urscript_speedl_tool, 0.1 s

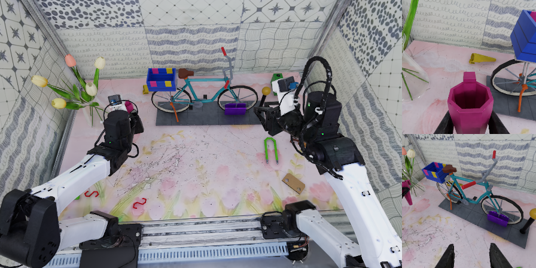R 176 540 411, -54 38 75, 84 15 52, 34. L -262 670 486, -13 39 91, 98 -10 18, 33. Camera 858, -1 86 51, 100 1 0

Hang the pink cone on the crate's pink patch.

speedl(in_tool([0.000, 0.000, 0.000, 0.00, 0.00, 0.00]), a=5) # right
rq_move(156) # right
speedl(in_tool([0.059, 0.096, 0.016, -0.17, 0.45, 0.13]), a=5) # left
rq_move(255) # left
